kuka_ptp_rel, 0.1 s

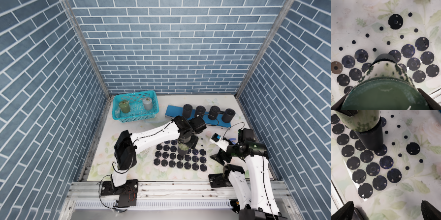R joints -17 34 38 -77 -35 -63, 126 -241 148, 37 48 -80, 79 -62 -1, 86. L joints -68 111 104 -68 -10 -31, 190 -78 171, 25 -17 -95, -58 -82 -1, 78. Camera -154 53 883, 63 -3 -78, -6 -100 -1

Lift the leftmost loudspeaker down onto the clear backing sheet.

R: GRIP(86.7)
L: PTP_REL {A1 0.05, A2 0.00, A3 -0.09, A4 0.11, A5 0.01, A6 0.04}
L: GRIP(66.3)
